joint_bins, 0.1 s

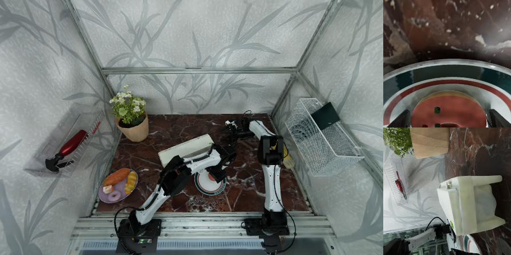R joints 1 147 123 -74 -79 -9, 472 -133 104, -4 98 -20, -1 -20 -98, 92. L joints -56 136 114 -68 -1 -2, 253 -72 21, -1 1 -100, -81 -59 0, 74. Camera -108 53 898, 63 0 -77, -1 -100 0

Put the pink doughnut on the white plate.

128 128 128 128 128 128 255 128 127 129 126 128 128 203
